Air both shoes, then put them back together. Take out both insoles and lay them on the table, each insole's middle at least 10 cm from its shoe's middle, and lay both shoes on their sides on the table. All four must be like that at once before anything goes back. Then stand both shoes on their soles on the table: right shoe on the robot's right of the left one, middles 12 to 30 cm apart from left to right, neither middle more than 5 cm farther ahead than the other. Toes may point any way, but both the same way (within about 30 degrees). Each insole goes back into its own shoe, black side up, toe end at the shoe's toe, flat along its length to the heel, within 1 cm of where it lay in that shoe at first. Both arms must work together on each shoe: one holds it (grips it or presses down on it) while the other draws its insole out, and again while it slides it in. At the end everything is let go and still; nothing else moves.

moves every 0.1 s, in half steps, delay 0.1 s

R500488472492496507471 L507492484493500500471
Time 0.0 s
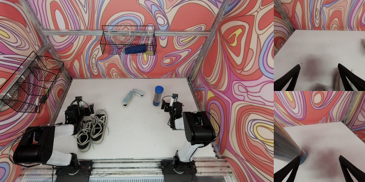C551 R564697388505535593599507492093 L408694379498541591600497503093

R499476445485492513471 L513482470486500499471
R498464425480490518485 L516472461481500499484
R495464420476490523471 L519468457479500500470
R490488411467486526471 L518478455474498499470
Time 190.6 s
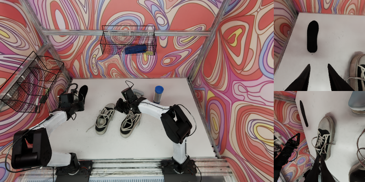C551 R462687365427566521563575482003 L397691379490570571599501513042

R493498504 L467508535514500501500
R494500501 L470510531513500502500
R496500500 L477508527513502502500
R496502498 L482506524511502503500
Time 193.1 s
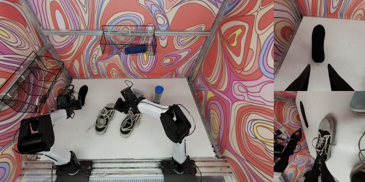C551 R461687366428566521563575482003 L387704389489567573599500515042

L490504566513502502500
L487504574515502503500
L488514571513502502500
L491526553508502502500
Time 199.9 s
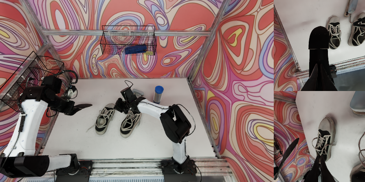C551 R461687366428566521563575482003 L410654342506596526597501477006

L508480465495502499494
L508484470
L507486473
L507486475
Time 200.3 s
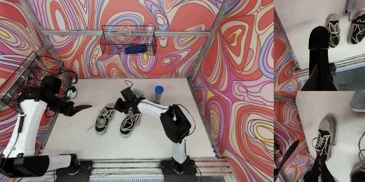C551 R461687366428566521563575482003 L410654341506597525597500477006

L508486477
L506486478
L505486481
L504490486
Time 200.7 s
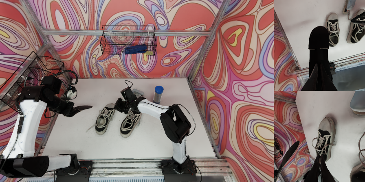C551 R461687366428566521563575482003 L410652339506597524597500476006

L502496492
hold
hold
hold
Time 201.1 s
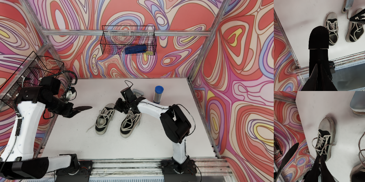C551 R461687366428566521563575482003 L411652338507597524597499475006

hold
R487516521 L508504491
R473532541 L517510477
R465542555 L520512467503500501494
R460542567 L520516463
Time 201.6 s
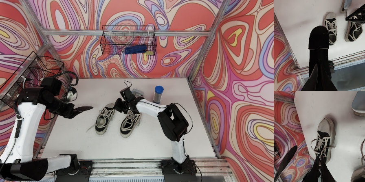C551 R458693369429567520565574481003 L414652335508597524597499474006

R459536570504498502500 L518516467504496502494
R461526569506496503500 L515518473502494503494
R462532554505496504500 L517520469504492502494
R463538535505496504500 L518522464505492504494
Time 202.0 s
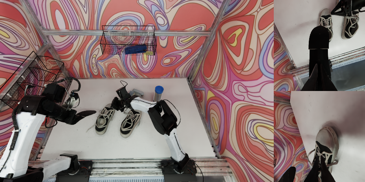C551 R452700378429568521565574481003 L419654328510596525596497473006

R466546517 L522524458505492504494
R471548505 L522522458506490503494
R484548496 L521522460505486504494
R496558486 L520524463505484504494
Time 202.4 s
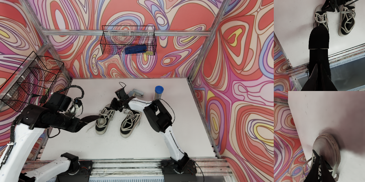C551 R448706380427565522563576484003 L425656318511596527595497470006

R511580480 L520524463505484504494
R521598472492500493500 L517526462506482506494
R524596470487500489500 L506520483501480506494
R526594469482500485500 L493518504498478508494
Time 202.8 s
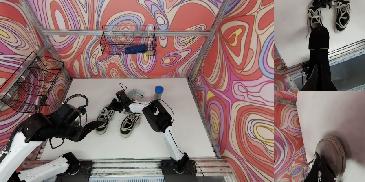C551 R447706381422557527557582491003 L431659310514595527594496467006

R527594466477500481500 L482516522494478510494
R527594466476500479500 L487518521491488512494
R528596465475500477500 L495520531485494513494
R528596465475500477500 L501522538480498514494
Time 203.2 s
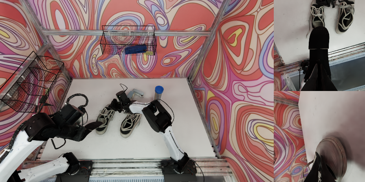C551 R447706381422556527556582491003 L430661313508597524597497477006

R528596465475500477500 L504518544481502511494
R528596465475500477500 L506514543483506507494
R528596465475500477500 L507510540487508505494
R528596465476500479500 L506506538489508504494
